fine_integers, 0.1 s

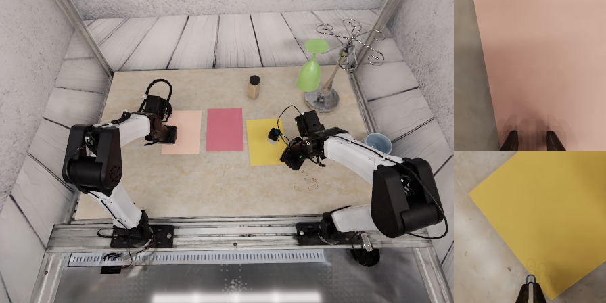R 255 -183 49, 21 35 -91, 81 -58 -4, 6. L 372 252 15, 33 -4 -94, -14 -99 0, 23. Camera -122 9 825, 47 1 -88, -1 -100 -2
25464,-18255,4930,-25623,-13025,-5153,641,37179,25234,1516,30706,-2092,5214,2254

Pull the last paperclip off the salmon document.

23939,-20446,5925,-25924,-12570,-5861,192,35423,25442,-893,30947,-2081,3854,2248
